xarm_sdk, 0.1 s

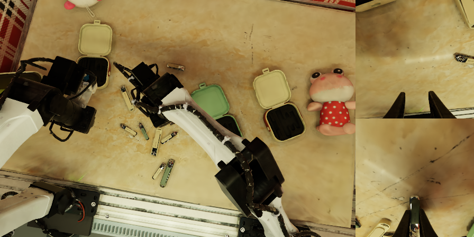R 290 49 17, -1 -2 -100, 60 -80 1, 11. L 226 273 80, -2 0 -100, -13 -99 0, 31. Camera 153 -4 750, 18 3 -98, 16 -99 0
right.set_servo_cartesian([290.3, 48.8, 17.2, 179.7, 1.1, 36.6])
right.set_gripper_position(103)
left.set_servo_cartesian([225.5, 272.7, 80.2, 179.8, 0.9, -7.8])
left.set_gripper_position(295)

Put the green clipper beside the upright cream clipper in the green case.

right.set_servo_cartesian([291.3, 45.9, 57.4, 179.6, 0.6, 36.5])
right.set_gripper_position(12)
left.set_servo_cartesian([231.4, 267.4, 80.2, 179.9, 0.8, -10.1])
left.set_gripper_position(287)
